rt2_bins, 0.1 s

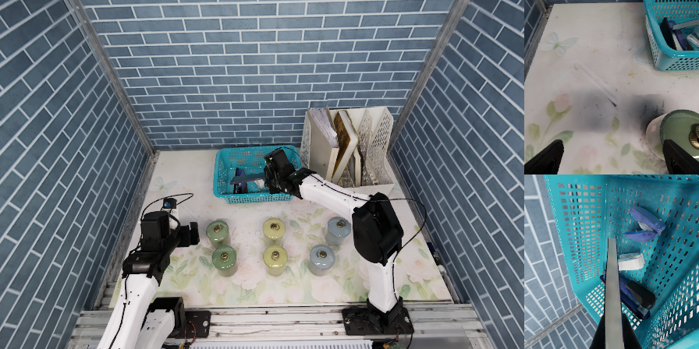R 459 7 150, 67 27 -69, -68 -14 -72, 9. L 259 305 149, 75 0 -66, 0 -100 1, 89. Camera -125 29 883, 63 1 -78, -1 -100 -2

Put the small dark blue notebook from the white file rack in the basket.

0 134 128 122 127 129 127 255 128 128 128 128 128 128 0
